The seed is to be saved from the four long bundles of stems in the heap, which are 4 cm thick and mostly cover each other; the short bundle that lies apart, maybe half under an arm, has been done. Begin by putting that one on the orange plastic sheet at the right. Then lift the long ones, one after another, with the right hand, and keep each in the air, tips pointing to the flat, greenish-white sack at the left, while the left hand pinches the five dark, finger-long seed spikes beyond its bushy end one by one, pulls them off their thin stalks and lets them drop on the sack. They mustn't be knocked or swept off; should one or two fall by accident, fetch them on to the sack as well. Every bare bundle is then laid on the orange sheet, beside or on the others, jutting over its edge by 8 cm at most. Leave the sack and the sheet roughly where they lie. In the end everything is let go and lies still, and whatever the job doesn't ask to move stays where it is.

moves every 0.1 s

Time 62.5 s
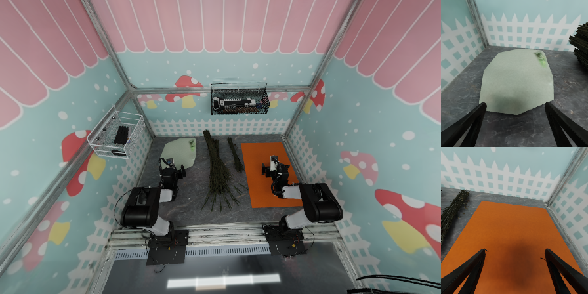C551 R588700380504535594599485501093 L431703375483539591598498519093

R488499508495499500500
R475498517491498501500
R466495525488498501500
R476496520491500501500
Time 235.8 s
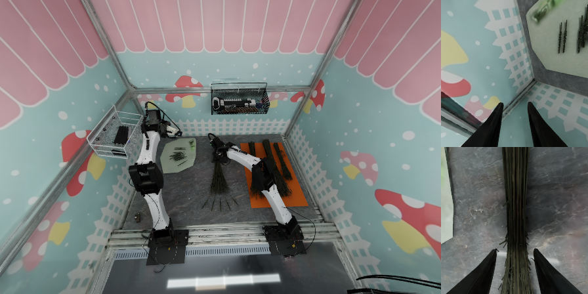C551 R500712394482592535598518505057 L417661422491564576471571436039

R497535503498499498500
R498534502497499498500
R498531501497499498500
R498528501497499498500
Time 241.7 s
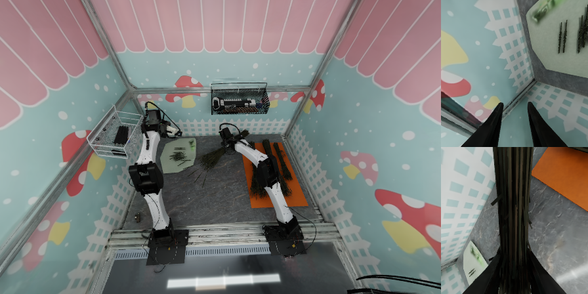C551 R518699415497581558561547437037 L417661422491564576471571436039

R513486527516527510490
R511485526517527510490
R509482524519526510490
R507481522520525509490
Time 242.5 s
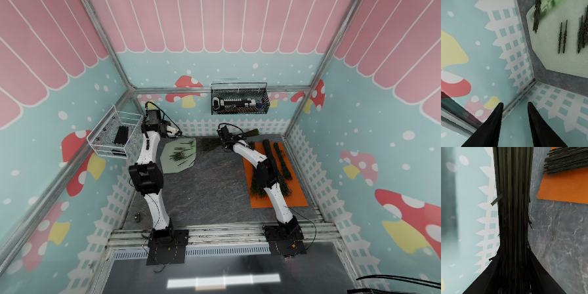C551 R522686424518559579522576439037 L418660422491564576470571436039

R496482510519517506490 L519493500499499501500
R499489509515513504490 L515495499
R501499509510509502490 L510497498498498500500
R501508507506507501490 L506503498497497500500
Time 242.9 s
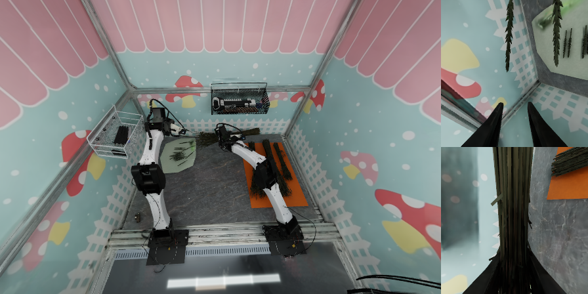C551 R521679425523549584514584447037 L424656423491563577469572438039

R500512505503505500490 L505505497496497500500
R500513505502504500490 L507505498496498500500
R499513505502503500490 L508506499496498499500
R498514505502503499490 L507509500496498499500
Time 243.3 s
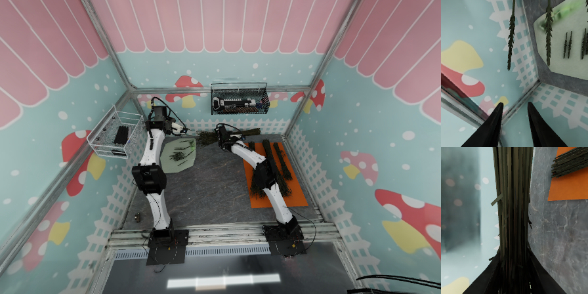C551 R522680426525547584512585449037 L426653422491562578469572438039

R498513503 L506513500495497499500
R498509501 L503516501495498500500
R498501500 L501517501495498500500
R499496500 L499518502495498500500
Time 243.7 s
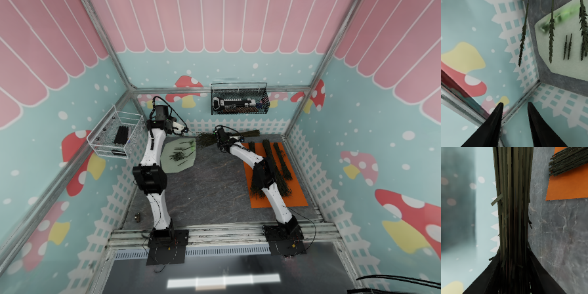C551 R521683427527547584512585449037 L428652422490562578469572438039

R500496500 L498518502495498500500
R500497500 L499517502495498499500
R500498500 L499518502495498499500
R500498500 L500517502496499499500
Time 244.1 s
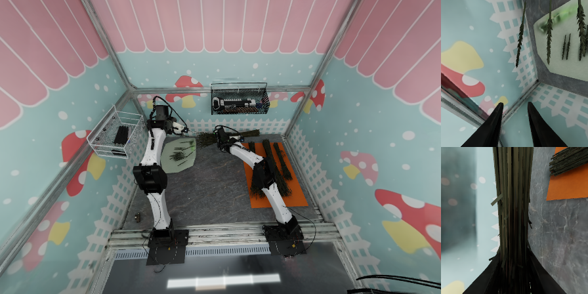C551 R521683427527547584512585449037 L427654422490564576470571436039

R501498500 L500514502497499500500
L500509501
L500506500
L500506500
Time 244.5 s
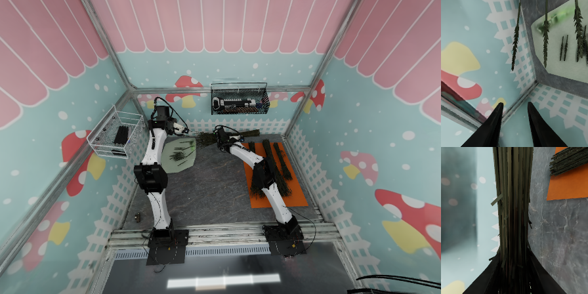C551 R521683427527547584512585449037 L427656422489565575471570435039

L500504500
L500502500
hold
hold
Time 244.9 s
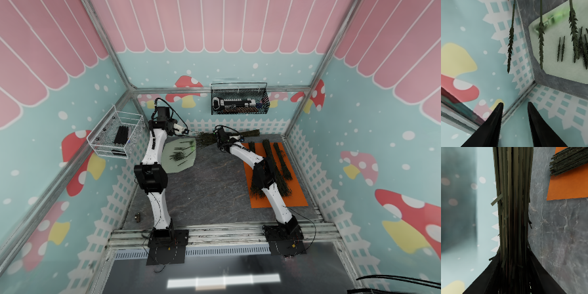C551 R521683427527547584512585449037 L427657422489566574471569434039

L500497501
L500496501
L500497501
L500497501
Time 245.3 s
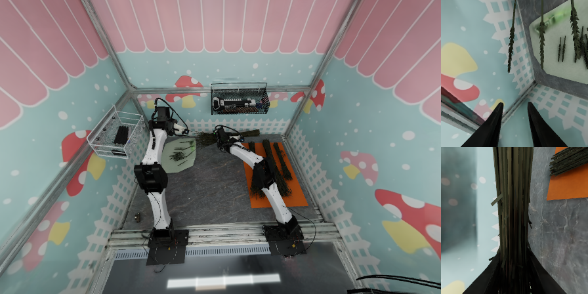C551 R521683427527547584512585449037 L427657422489566575471570434039

L500498500
hold
hold
L507507509501502499500
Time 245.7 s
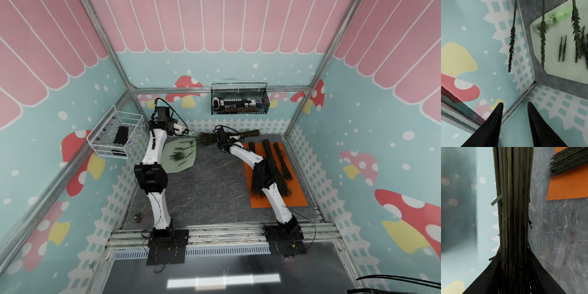C551 R521683427527547584512585449037 L427657422489565575471570435039

L514516519501503499500
L514517519501503499500
L517524524501503498500
L517521527503503498500
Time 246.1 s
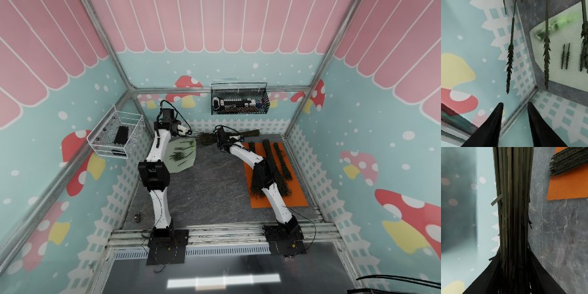C551 R521683427527547584512585449037 L432664428491566575469570435039

L513511523504502498500
L521512516504501498500
L528511510504501499500
L527508507504500499500
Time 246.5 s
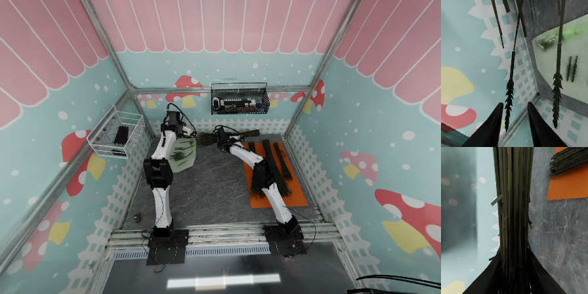C551 R521683427527547584512585449037 L439671432494565575468570436039

L524505501503500499495
L517498498504498499495
L507495497503498500486
L502487497503498500489
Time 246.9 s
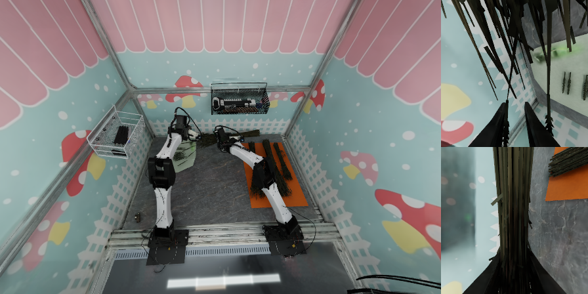C551 R521684426527547584513584448037 L446677432494566575468570436026

R499496500 L499480498504498500472
R499496501 L498480497504499499477
R500495501502501502490 L499481496503499499492
R499495501 L499482496503499499500
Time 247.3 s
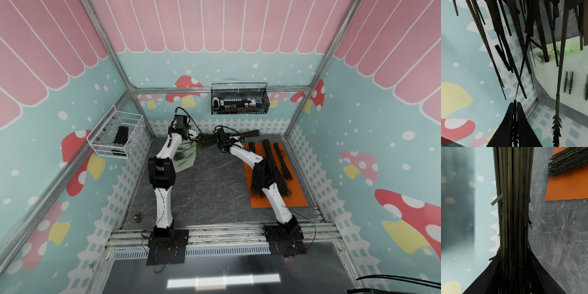C551 R521684426527548584514584448036 L446676432493565576468570437005

R499495501 L499483496
R500498501 L499486497
L486487496
R501503500 L473488496
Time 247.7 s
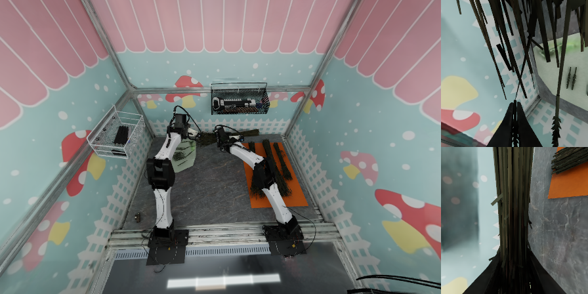C551 R520681426525546585512586450036 L444672431493563577469572438005

R501505500 L477491496
R504505501 L468490496499500499497
R505505501 L466492496498500499497
R504505501 L475495498
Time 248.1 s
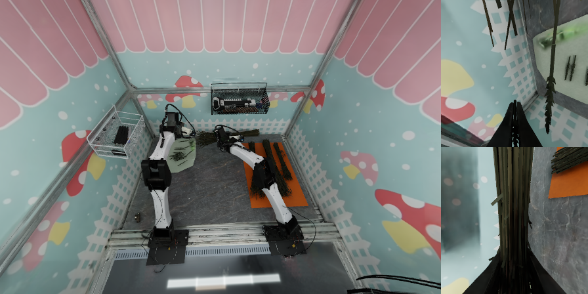C551 R521681427526546585510586450036 L435669430492564577473573437005

R501505499 L481503495495500497497
R499505499 L487510493493498494497
R498505499 L490514492491497492497
R498505499 L492513495493497494497
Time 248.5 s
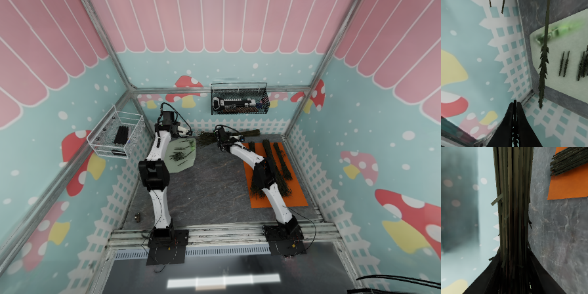C551 R521682426526546585511586450036 L431668427493567574479572433005

R498504500 L492516497493497494497
R499504500 L492521497492497494497
R499504501 L492523498492497494497
R499503501 L491524499492497494497
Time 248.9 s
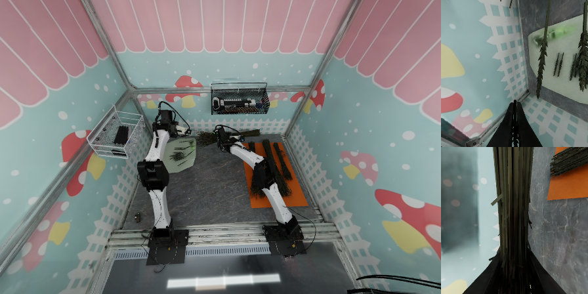C551 R521682426526546585511586450036 L429667425494570572486570430005

R499503501 L491527499491497494497
R499504501 L491530499490497494497
R500504500 L493530501491497495497
R500503500 L494531502492499497497
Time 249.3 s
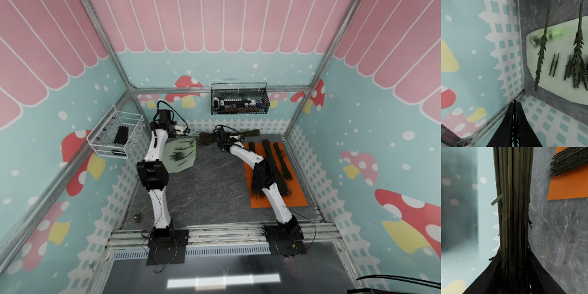C551 R521682427527546585512585449036 L428667424494572569492569428005

L496529503493500498497
L496527504494501499497
L496526505494501499497
L496526505495501499497
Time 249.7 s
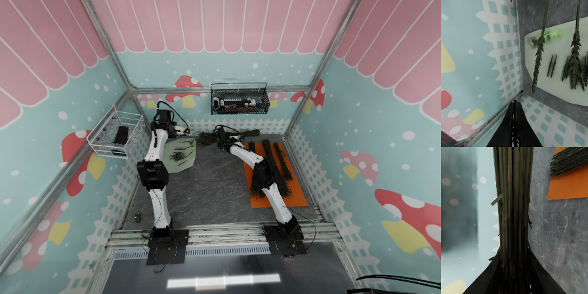C551 R521682427527546584512585449036 L428670424495574567493567426005

L496523504495501499497
L498515501497501500497
L500506500
hold
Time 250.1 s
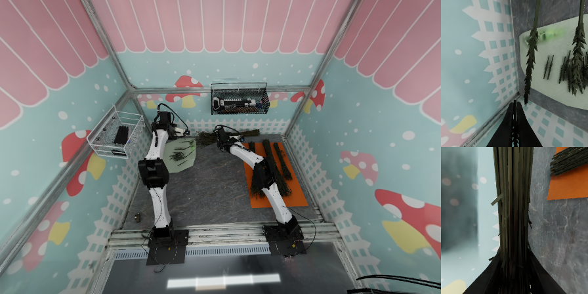C551 R521682427527546584512585449036 L427675425495576565494564424005

hold
hold
L501499500500501501535
L501500500500500501535
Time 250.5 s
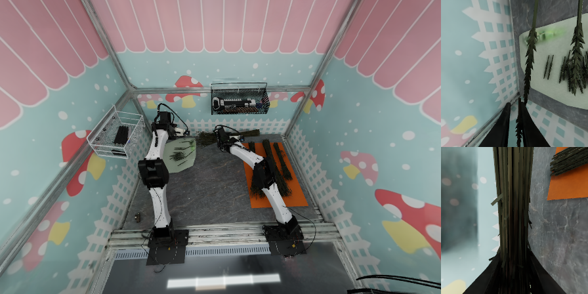C551 R521682427527546584512585449036 L427675425496576565493564424027

L510508496499500500524
L519517492
L531515492
L542497497503498500500
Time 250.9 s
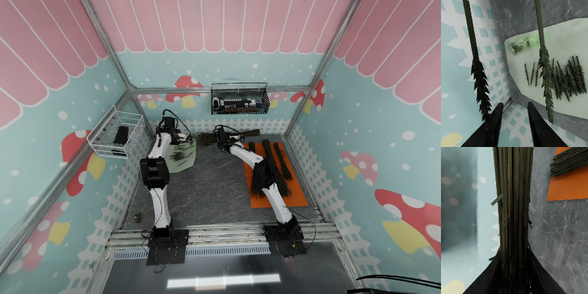C551 R522682426527547584514585449036 L431686422496581558492558419039

L536477504508498500500
R497499501501500503490 L532474503507498499494
R497499501501500503490 L521478501506496499494
R497500500 L509481500505495500487
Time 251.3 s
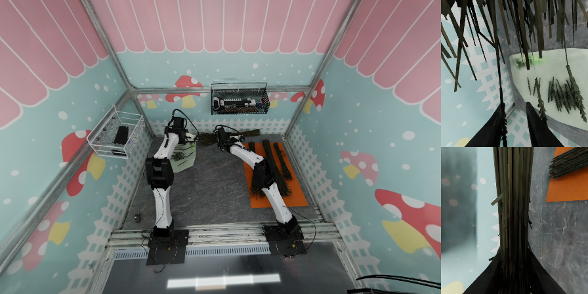C551 R522682427527547584513585448036 L443685422498580561490560421034

R498499500 L502481500505495500490
R498500500 L500482499504496500471
L501483498503497500476
R500497501 L501485496502497500492
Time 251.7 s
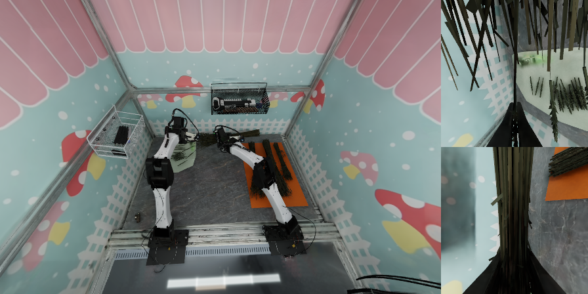C551 R521683426527547584513584448036 L442684424496578563492562422005

R500496502 L502486495502497500500
R500497502 L502486495
R501497501 L502489496
R502498500 L491492494
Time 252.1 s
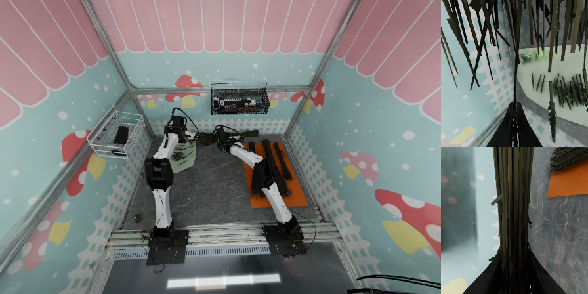C551 R520683427524547585511586449036 L441681423493577564494564423005

R503498499 L479493493
R503499499 L468493492
R505499500 L462493492499502498497
R509499501499502497490 L466494495
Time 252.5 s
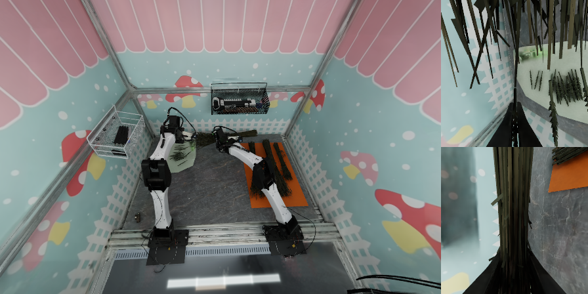C551 R517682426522547586510586450036 L438680421498578563494563422005

R513501502499503496490 L467500493496498496497
R515502503498503496490 L466506491493495493497
R506501501 L475510491491495489497
R491501496499497500490 L487515493491496487497
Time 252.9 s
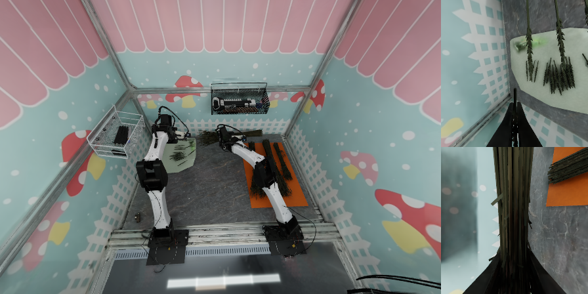C551 R526682428530546583510585449036 L429677417499581559502559419005

R483500494500495501490 L493523494490497487497
R483499495500495501490 L495529497490499490497
R489500498500496501490 L493531499490498492497
R496500501 L492529500491498492497
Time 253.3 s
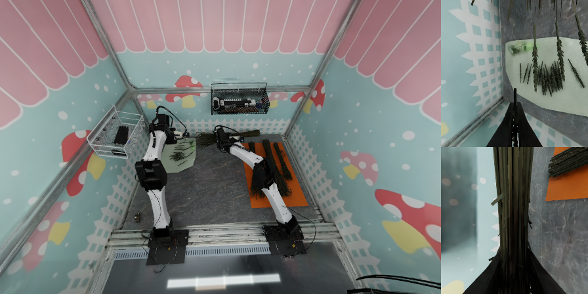C551 R521683426527547584513585449036 L429679415505585553509553415005

R500499503 L491527500492498492497
R500499502 L491526500492497491497
L490526500492497491497
L491525502493498493497
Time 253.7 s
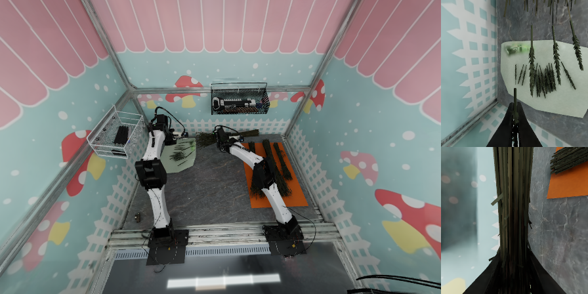C551 R520682426526547585512585449036 L428681413509587549515547413005

R502500501 L493523503495499495497
R503500500 L494521504496500497497
R502500500 L494519505497500497497
R502500499 L493519505498500498497
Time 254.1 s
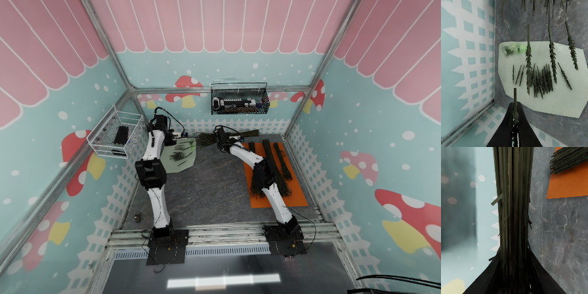C551 R521683427526547584512585449036 L428682412510588547516545412005

R501498499 L493519506
R500498499 L493517506
R500496500 L495512505
R500495500 L498505504
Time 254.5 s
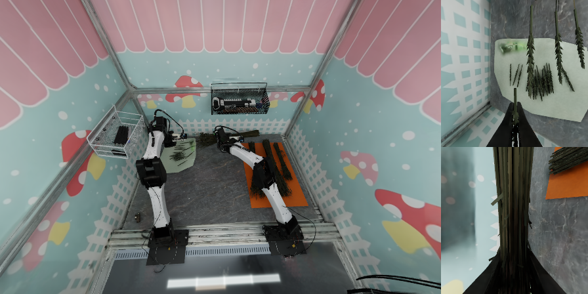C551 R521684426526547584512585449036 L426687413511589544518542411005

R500496500 L500499503
R500495500 L500497502
R500495500 L500498500
R500495500 L500498499
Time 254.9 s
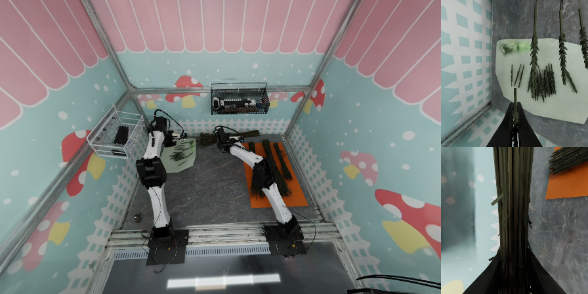C551 R521684426526547584512585449036 L426687414512588546518543412005

R500496500
R500496500
R500496500 L500499498
R500496500
R500496500 L500499498
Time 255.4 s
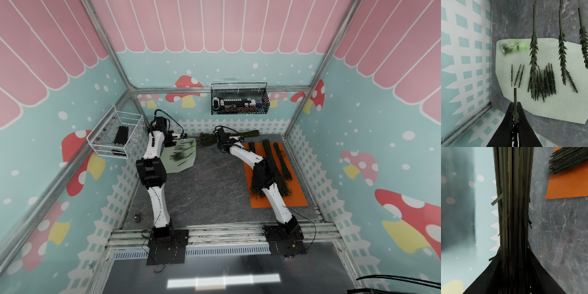C551 R521684426526547584512585449036 L426687414512588546517544412005

R500496500 L500498499
R500496500 L500498499
R500496500 L500497499
R500496500 L500497499
R500496500 L500497499500500500535
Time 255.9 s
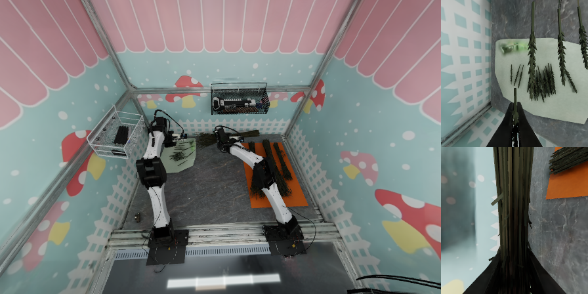C551 R521683426526547584512585449036 L426688414512588545517543411010

R500497500 L501497499500500500535
L513503494498500500524
L526509489496499500500
L537507493496499500500
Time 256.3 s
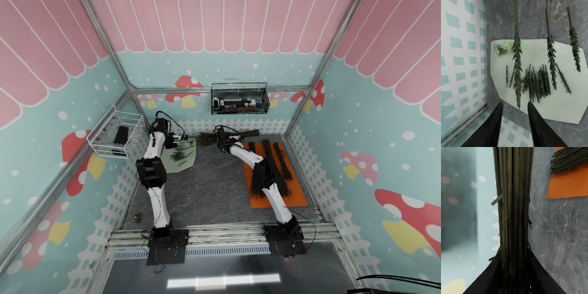C551 R521683427526547585512585449036 L428690412512590543517540410039

L547499503
L537493508
L525492508502496501494
L516494508501495501494
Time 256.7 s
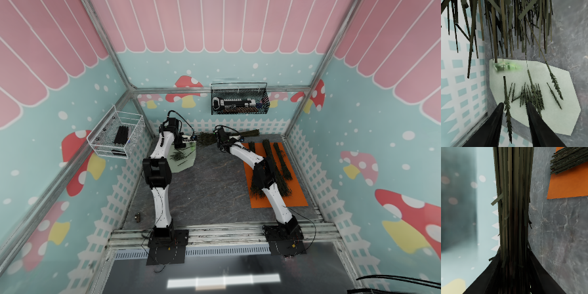C551 R521683426526547585512585449036 L443689412514590541514539409035

L507497507501495501487
L503499506500496501490
L504505503499497501471
L503506503499497501476
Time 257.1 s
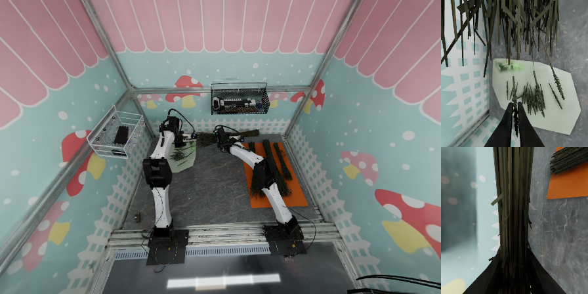C551 R521683426526547585512585449036 L443687412513589543517541410008

L503507503499498501493
L503507503498498501495
L503506503499499502495
L502506503499500501495
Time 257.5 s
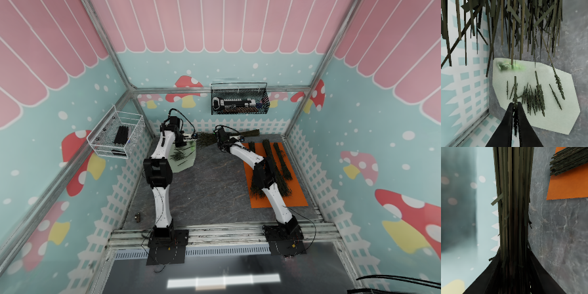C551 R521683427526547584512585449036 L444687413511589543518541411006

L488506498
L473505494
L462505490
L454504487499499500495
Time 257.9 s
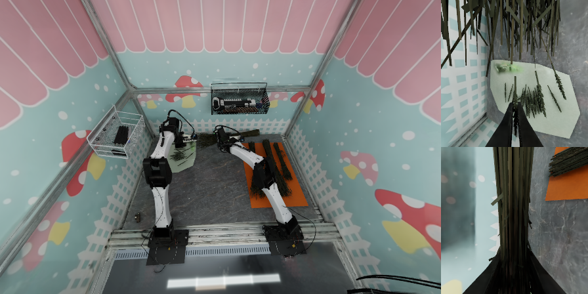C551 R521683426526548584514584448036 L443689412516590541517539409006

R499498501 L455499489500497503495
R502498503502502502490 L457504487502493501495
R507498505501503502490 L460509485503490499495
R509498506501503502490 L461512483503488498495
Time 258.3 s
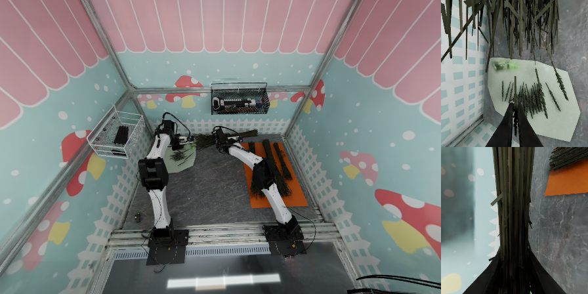C551 R519683425524548584514584448036 L437692408519588542521539410006

R510497506502504502490 L462512485502487498495
R503500502 L479503492505490496495
R492505494499498497490 L492491498508493496495
R486506491498496497490 L497483500509494496495
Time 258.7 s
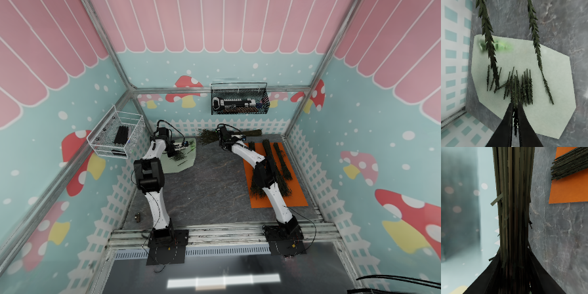C551 R524681428527546585508586450036 L430701404516590541531535412006

R488507493498496497490 L497482500509495495495
R495507496498498497490 L498486499508495494495
R502507499498499497490 L499489497507495494495
R504507500498500498490 L498489498507496494495
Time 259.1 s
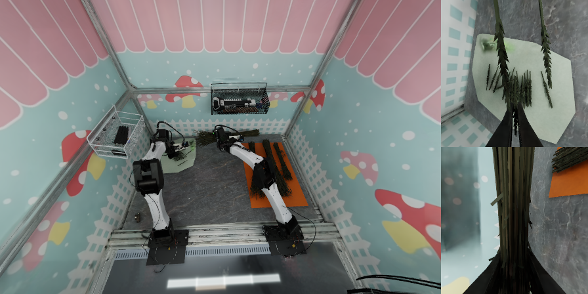C551 R520681426525546585510586451036 L430702403516588544535536414006

R504507500498500498490 L497485499507497495495
R503504500 L497482501507498496495
R503503501 L497480501506499497495
R502502501 L497481500505499497495
